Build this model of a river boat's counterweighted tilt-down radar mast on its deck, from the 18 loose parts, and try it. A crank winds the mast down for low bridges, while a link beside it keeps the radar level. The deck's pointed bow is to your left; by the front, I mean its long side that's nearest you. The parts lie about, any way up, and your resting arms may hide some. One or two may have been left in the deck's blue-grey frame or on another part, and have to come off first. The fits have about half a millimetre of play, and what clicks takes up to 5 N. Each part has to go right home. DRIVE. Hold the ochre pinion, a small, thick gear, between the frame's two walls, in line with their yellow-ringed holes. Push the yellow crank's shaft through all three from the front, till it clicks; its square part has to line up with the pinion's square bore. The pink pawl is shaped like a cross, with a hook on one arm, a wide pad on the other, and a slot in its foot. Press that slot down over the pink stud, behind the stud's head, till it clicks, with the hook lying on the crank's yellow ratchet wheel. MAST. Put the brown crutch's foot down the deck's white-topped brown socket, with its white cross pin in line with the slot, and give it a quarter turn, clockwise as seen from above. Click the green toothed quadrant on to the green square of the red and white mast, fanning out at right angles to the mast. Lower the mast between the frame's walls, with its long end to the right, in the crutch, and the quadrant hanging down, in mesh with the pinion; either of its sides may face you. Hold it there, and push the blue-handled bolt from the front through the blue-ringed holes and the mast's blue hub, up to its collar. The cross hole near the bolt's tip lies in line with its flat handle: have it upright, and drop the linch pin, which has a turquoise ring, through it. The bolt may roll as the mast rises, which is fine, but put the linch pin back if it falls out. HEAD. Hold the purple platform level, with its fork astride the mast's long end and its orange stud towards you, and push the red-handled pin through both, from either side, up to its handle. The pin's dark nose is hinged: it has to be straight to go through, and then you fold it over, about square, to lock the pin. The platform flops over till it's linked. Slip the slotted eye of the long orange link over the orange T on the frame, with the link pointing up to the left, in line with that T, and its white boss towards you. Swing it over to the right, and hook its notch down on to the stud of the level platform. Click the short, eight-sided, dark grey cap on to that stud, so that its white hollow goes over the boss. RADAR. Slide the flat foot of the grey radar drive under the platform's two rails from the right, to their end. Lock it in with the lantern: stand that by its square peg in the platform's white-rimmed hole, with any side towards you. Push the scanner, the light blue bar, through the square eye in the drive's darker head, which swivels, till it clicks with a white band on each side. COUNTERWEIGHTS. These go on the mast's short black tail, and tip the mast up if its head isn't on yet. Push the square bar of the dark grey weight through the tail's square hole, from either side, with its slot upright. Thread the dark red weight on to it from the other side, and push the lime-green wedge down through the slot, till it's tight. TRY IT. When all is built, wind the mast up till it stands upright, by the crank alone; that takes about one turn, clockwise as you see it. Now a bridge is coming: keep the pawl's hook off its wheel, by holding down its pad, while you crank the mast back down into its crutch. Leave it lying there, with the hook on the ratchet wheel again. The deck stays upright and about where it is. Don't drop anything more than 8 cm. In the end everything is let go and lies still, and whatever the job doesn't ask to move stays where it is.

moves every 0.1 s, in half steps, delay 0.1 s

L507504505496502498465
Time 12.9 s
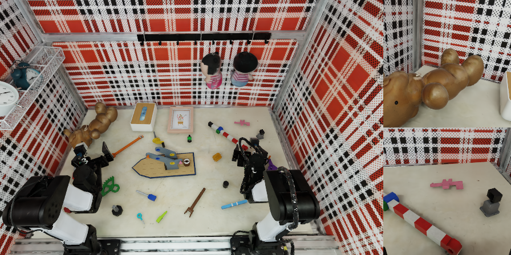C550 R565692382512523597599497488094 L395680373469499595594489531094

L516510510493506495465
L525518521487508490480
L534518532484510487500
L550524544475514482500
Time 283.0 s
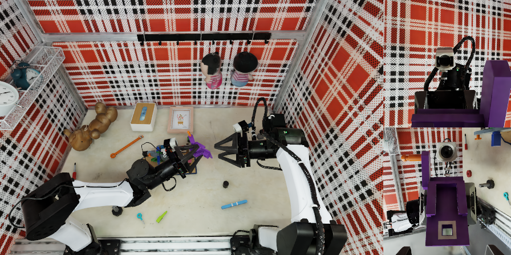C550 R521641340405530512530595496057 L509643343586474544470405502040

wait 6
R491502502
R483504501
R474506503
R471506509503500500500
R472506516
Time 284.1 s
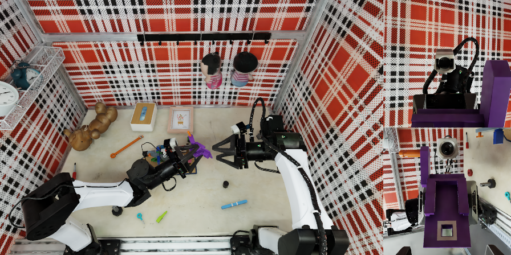C550 R518642338405529511529596497057 L509643343586474544470405502040

R474508522
R477506522
R478504521502506496500
R481502521502506496500
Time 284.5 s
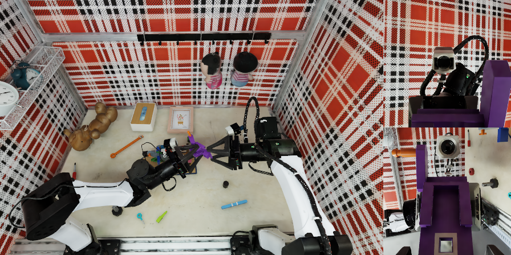C550 R514643339405528510528596497057 L509643343586474544470405502040

R483502520502506496500
R487502519503506497500
R488502517503504497500
R492500515
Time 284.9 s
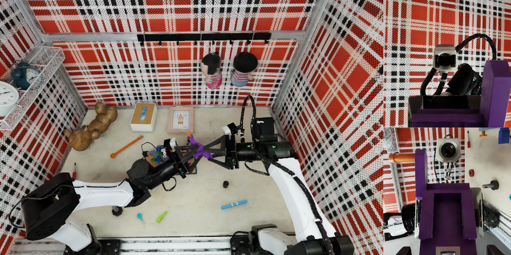C550 R512644340405529511528596496057 L509644343586474544470405502040

R493498514
R496500511
R496502511
R496502511
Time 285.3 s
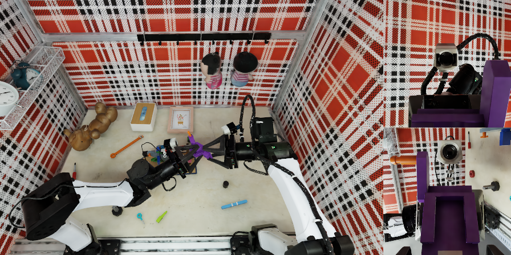C550 R511643340405528511528596497057 L509644343586474544470405502040

R496502511
R498500510
R499500508
R499500506
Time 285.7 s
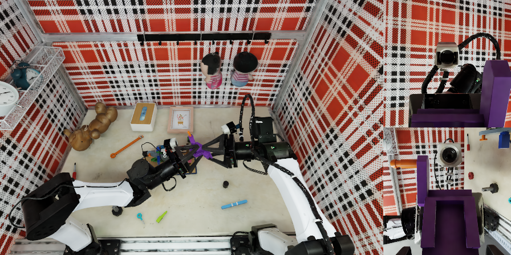C550 R511644341405529512529596498057 L509644343586474544470405502040

hold
hold
hold
R500500500498500501460
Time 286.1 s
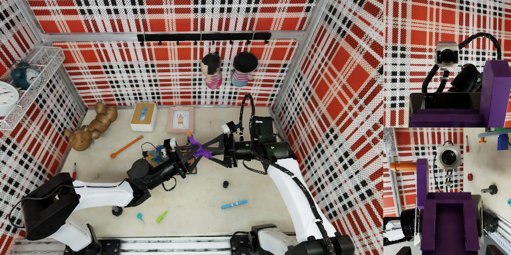C550 R511644341405530513530595498057 L509644343586474544470405502040

R500500500498500501460
R500500500500500500461
R500500500498500501462
R500500500498500501462
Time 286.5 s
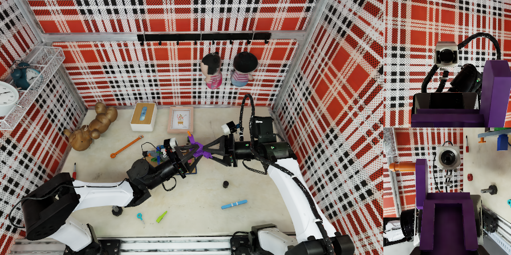C550 R511644341405530513530595497039 L509644343586474544470405502040

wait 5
L500500500500500500522
L500500500500500500522
L500500500500500500520
hold
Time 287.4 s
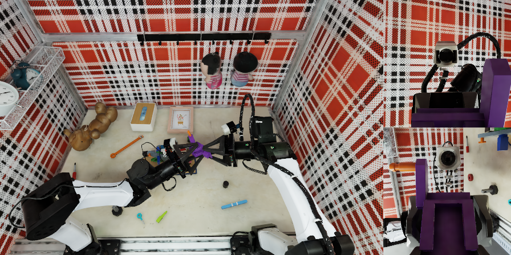C550 R511644342405530513529596496039 L509644343586474544470405502060

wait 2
L491502495
L481506490
L463512481
L449512473
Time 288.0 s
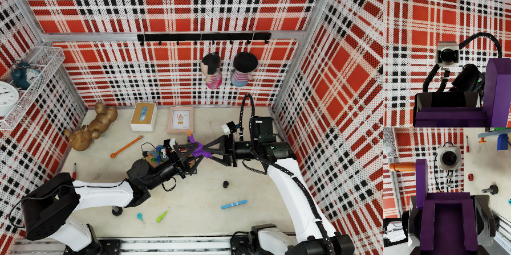C550 R511644341405530513529596496040 L508646343586476545472404503060

L436500476504498499500
L431494482508496501500
L420492510513486510500
L413496530517478520500
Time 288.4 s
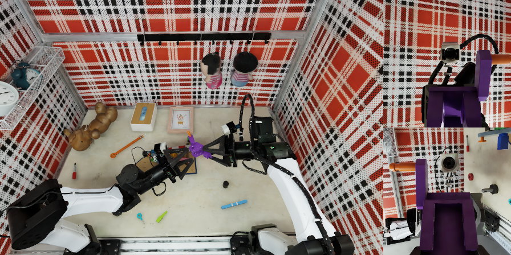C550 R511644341405529513529596496040 L499647341585477547473404501060

L395512556519468536500
L383530566520462549500
L369554567517458561472
L364570561512458568472
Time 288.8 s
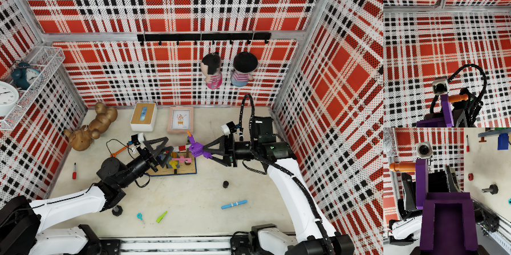C550 R511644341405529512529596497040 L480643352577480561487402485054

L363584548506462570484
L364592537502464571500
L371598524497470568500
L377598514494472565500
